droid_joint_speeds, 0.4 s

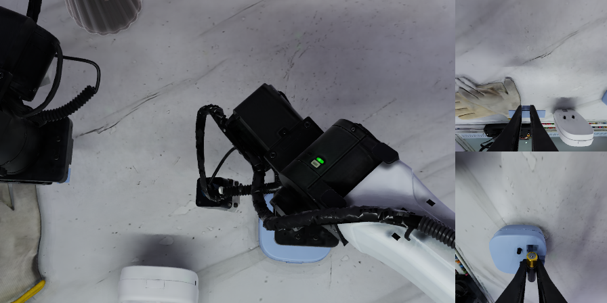R joints 44 102 72 -58 0 -45, 226 -78 59, 0 0 -100, 100 -1 0, 13. L joints -19 90 71 -70 -1 -19, 258 212 111, 1 0 -100, -1 -100 0, 15. Camera 154 0 753, 19 1 -98, 4 -100 0

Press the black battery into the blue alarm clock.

[0.01, -0.01, -0.03, 0.02, 0.00, 0.01, 1.00, 0.00, 0.00, 0.00, 0.00, 0.00, 0.00, 1.00]
